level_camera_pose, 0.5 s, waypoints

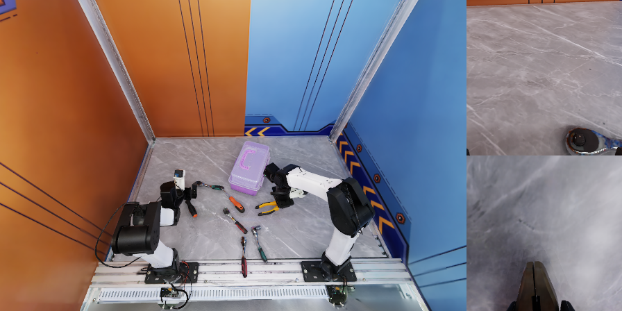R 225 834 415, 15 99 2, 21 -1 -98, 27. L -233 803 514, 15 39 91, 99 -3 -15, 93. Camera 873, 0 76 65, 100 1 0
R556708354515599502521499402027 L442701379515539591599497485093

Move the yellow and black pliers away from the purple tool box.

R529693344508599511574501432000
